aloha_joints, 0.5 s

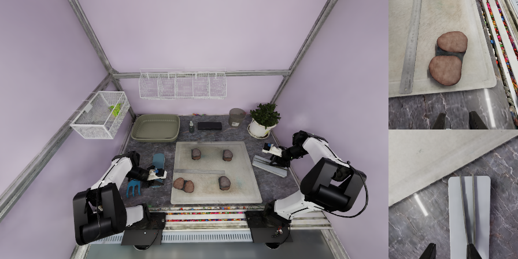R joints -30 95 70 -70 -18 -91, 266 -397 104, 10 29 -95, 87 -49 -6, 30. L joints 15 78 43 -73 41 115, 164 230 100, -6 -70 -71, -100 8 1, 23. Camera -52 57 795, 63 0 -77, -1 -100 -1
[0.257, 1.368, 0.750, -1.272, 0.722, 2.014, 0.25, -0.520, 1.653, 1.226, -1.214, -0.315, -1.588, 0.33]

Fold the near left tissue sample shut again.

[0.257, 1.368, 0.750, -1.272, 0.722, 2.014, 0.24, -0.356, 1.456, 1.064, -1.216, -0.401, -1.261, 0.00]
